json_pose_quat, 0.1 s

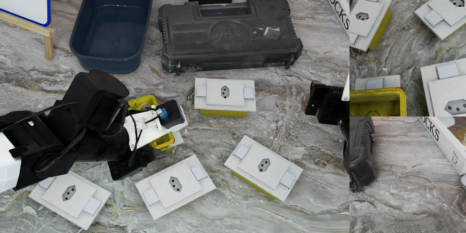R 383 -334 76, 91 -7 -40, -10 -99 -5, 90. L 224 29 135, 36 -62 -70, -93 -30 -21, 36. Camera -110 3 746, 54 -1 -84, -1 -100 1
{"right": {"position": [0.383, -0.334, 0.076], "rotation": [0.007, 0.836, -0.055, 0.546], "gripper": 0.090}, "left": {"position": [0.224, 0.029, 0.135], "rotation": [0.140, 0.722, -0.573, 0.362], "gripper": 0.036}}

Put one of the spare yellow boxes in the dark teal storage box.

{"left": {"position": [0.234, 0.024, 0.117], "rotation": [0.132, 0.730, -0.555, 0.375]}}
